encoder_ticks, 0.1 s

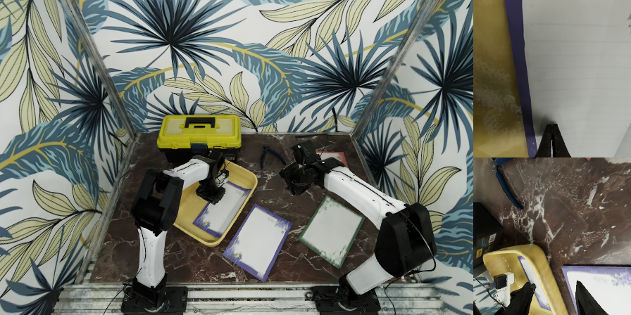R joints 22 92 71 -40 -6 77, 359 -133 145, 39 29 -88, -69 -54 -48, 46. L joints -23 119 82 -52 6 7, 344 136 18, -5 -11 -99, -50 -86 12, 0. Camera -112 55 883, 62 -1 -78, -1 -100 1
2302,3093,2854,1592,1977,2919,46,1783,3398,2983,1454,2120,2123,0

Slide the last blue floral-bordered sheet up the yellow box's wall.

2428,3087,2856,1554,1990,2950,47,1762,3412,2970,1453,2182,2110,0
